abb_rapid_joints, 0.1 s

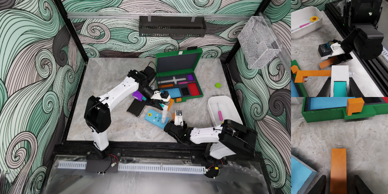R joints 64 84 21 1 44 52, 213 -126 22, 78 2 -63, 3 -100 1, 44. L joints -37 105 94 -69 51 76, 219 -24 212, -38 -69 -62, -88 47 1, 24. Camera -159 45 956, 50 3 -86, 3 -100 -1
T_ROB_R: MoveAbsJ [64.5,84.1,21.4,1.1,44.0,51.5], vmax, fine, tool0;
T_ROB_R: g_MoveTo 44.1;
T_ROB_L: MoveAbsJ [-36.6,105.1,94.1,-68.8,51.4,76.0], vmax, fine, tool0;
T_ROB_L: g_MoveTo 24.0;

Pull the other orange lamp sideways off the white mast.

T_ROB_R: MoveAbsJ [70.3,78.1,25.7,-16.4,47.0,61.9], vmax, fine, tool0;
T_ROB_R: g_MoveTo 44.2;
T_ROB_L: g_MoveTo 10.9;
